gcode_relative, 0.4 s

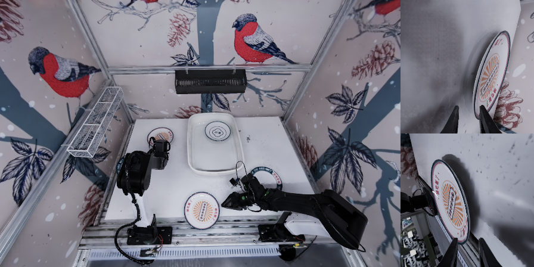R 116 -53 40, -7 81 -59, 4 -59 -81, 26. L 465 311 28, 76 23 -61, 60 15 79, 25. Camera -128 69 889, 64 -1 -77, -2 -100 -1

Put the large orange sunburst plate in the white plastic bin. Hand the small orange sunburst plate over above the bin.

T1 G91 G1 X-2.0 Y20.6 Z-14.4 A-0.4 B0.7 C-0.1 S25.9
T2 G91 G1 X15.4 Y4.6 Z-10.3 A-0.1 B0.1 C0.0 S25.7
